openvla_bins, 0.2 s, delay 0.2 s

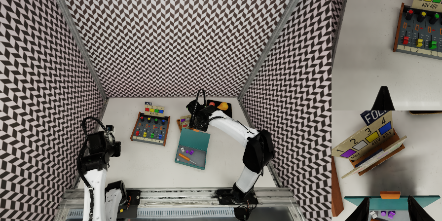R 192 97 871, 7 31 95, 96 24 -15, 53. L -266 182 747, -1 -2 100, 100 0 1, 0. Camera 879, 0 -64 -77

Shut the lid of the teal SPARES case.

128 129 130 128 127 128 149 128 128 128 128 128 128 0
